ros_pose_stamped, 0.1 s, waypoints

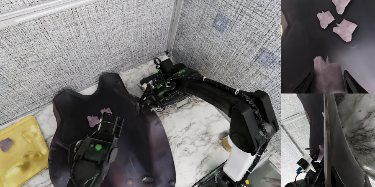R 414 -147 178, 16 87 -47, -48 -35 -80, 11. L 368 71 151, 49 20 -85, -48 -76 -45, 51. Camera 152 -2 752, 46 -27 -85, -51 -86 -1
right_pose: {position: {x: 0.4141, y: -0.1474, z: 0.1785}, orientation: {x: -0.820, y: 0.255, z: 0.060, w: 0.509}}
right_gripper: {position: 0.0107}
left_pose: {position: {x: 0.3676, y: 0.0708, z: 0.1513}, orientation: {x: -0.913, y: 0.301, z: -0.212, w: 0.177}}
left_gripper: {position: 0.0511}

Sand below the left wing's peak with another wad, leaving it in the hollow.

right_pose: {position: {x: 0.4141, y: -0.1478, z: 0.1779}, orientation: {x: -0.821, y: 0.252, z: 0.058, w: 0.510}}
right_gripper: {position: 0.0012}
left_pose: {position: {x: 0.3507, y: 0.0673, z: 0.1391}, orientation: {x: -0.914, y: 0.284, z: -0.227, w: 0.182}}
left_gripper: {position: 0.0102}
